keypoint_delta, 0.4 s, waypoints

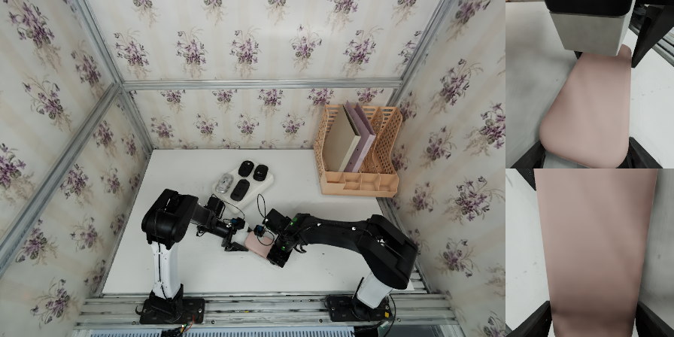R 95 867 314, -17 98 5, 48 4 87, 75. L -19 882 370, 89 41 -20, -21 -3 -98, 73. Camera 895, 0 77 64, 100 0 0

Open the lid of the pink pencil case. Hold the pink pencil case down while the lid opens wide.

R521498537468453441457513422 L500502500500502506500496497
